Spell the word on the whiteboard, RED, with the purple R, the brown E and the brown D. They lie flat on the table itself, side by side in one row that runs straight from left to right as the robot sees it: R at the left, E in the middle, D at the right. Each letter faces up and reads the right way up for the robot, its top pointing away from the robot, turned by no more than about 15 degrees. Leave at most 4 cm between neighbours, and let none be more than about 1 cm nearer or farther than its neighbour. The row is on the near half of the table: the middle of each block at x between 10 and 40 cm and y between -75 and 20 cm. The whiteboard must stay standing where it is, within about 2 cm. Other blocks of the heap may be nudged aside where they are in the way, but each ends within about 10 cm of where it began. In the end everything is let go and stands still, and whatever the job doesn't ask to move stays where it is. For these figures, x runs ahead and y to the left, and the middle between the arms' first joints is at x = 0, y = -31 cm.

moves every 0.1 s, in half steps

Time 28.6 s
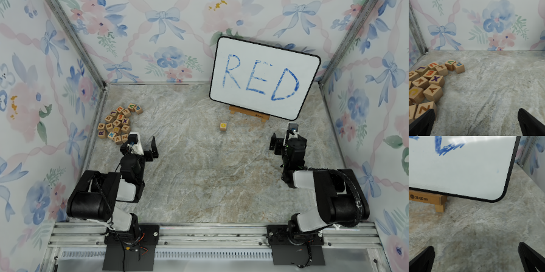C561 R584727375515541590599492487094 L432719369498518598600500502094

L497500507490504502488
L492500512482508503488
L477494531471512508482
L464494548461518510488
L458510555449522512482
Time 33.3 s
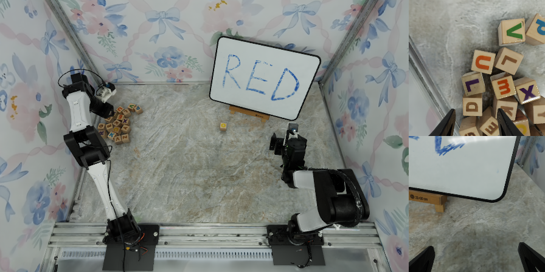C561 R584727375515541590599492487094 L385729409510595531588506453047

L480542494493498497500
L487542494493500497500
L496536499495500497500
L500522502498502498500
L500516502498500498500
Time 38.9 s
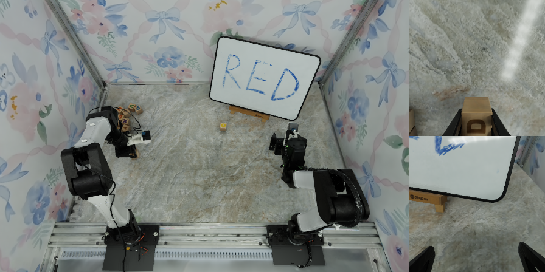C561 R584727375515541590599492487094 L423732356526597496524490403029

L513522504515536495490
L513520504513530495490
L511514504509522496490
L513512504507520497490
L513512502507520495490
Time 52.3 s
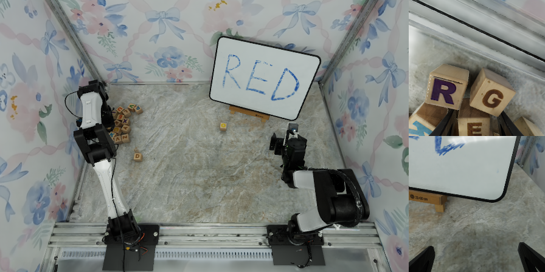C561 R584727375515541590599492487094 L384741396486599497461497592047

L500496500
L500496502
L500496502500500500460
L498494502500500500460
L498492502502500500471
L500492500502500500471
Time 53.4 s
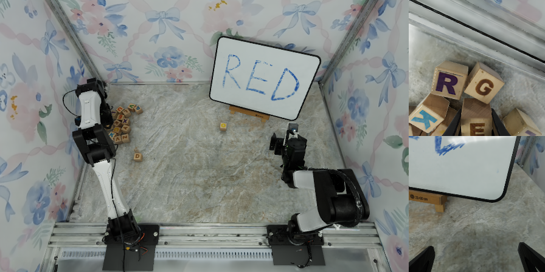C561 R584727375515541590599492487094 L384736396486599500462494592029

L511414486505526503490
L527444460491536496490
L542464443481544487490
L555474426487546486490
L563474425498548488490
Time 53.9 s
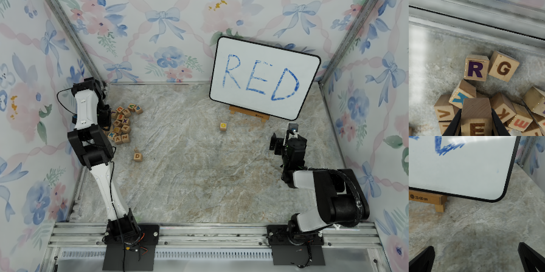C561 R584727375515541590599492487094 L389730385491599494481504598029

L547470450507536493490
L538462476522536498490
L541472480524538499490
L538486476516532499490
L541480478520534498490
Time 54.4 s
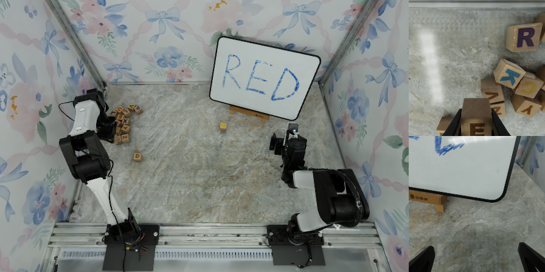C561 R584727375515541590599492487094 L397728373496600498502502600029

L543480478522536498490
L538484474518530499490
L542478474520534498490
L544480473522536500490
L538486474516530499490
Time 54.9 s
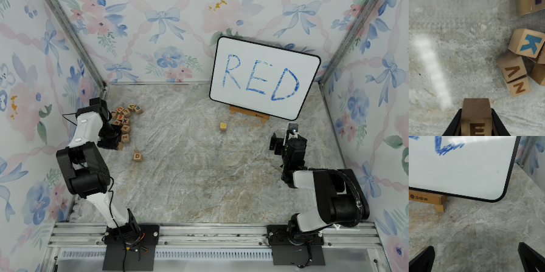C561 R584727374515541590599492487094 L405727363499600504520496598029

L535486479516534501490
L532488486518538501490
L531502480515544501490
L524504489515546503490
L514516508513548506490
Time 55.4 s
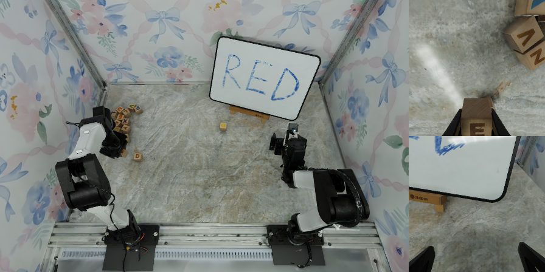C561 R584727375515541590599492487094 L410729356501600508542492591029

L509528513511548506490
L505518517510572510490
L505508517511596512490
L503498518509618515490
L505498513507628517490
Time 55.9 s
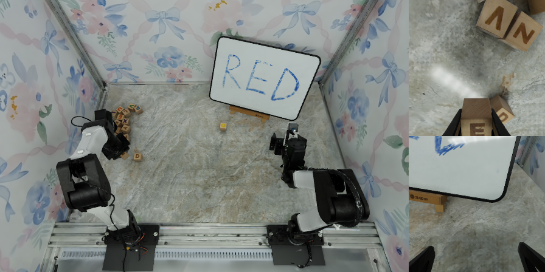C561 R584727375515541590599492487094 L410732357501599511580493560029

L504498511505632517490
L504498509505634517490
L504512509505600513490
L504522509506564509490
L504530509505534505490
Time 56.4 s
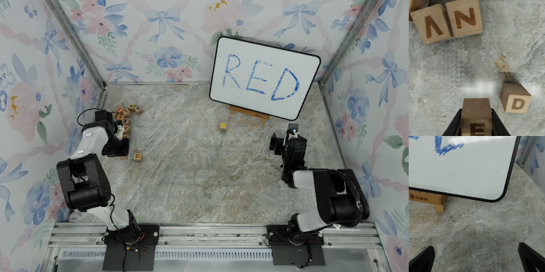C561 R584727375515541590599492487094 L410733357500599511600499504029

L504526511505518503490
L503522514504510501490
L503522514506506501490
L502524512504504501490
L504524511
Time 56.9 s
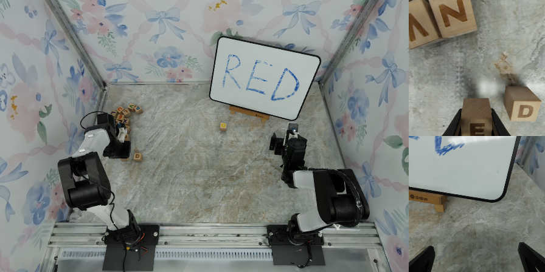C561 R584727375515541590599492487094 L410737356500599511600500499029

L503520514
L502518512
L504514511
L504510509
L504508509
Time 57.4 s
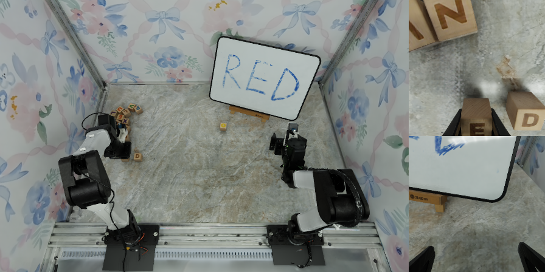C561 R584727375515541590599492487094 L410739357500599512600500499029

L504506509
L503506507
L503506507
L503506506
L503504504
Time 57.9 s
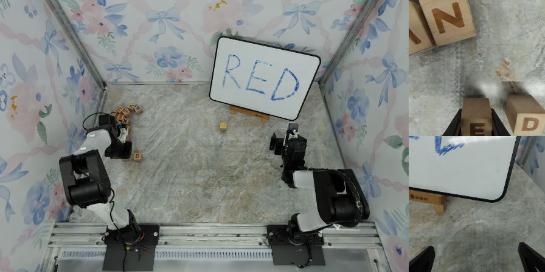C561 R584727375515541590599492487094 L410740358500599513600500498029

hold
hold
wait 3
L500504500
L500508500
L500508500500500500519
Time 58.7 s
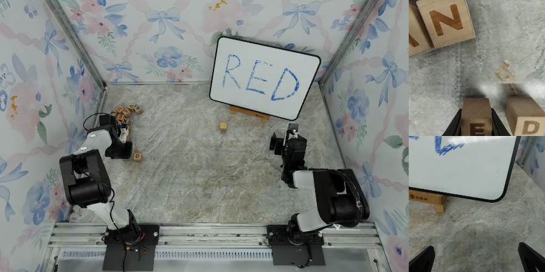C561 R584727375515541590599492487093 L410740358500599513600500498029

L500506500500500500519
L500502500502500500518
hold
hold
hold
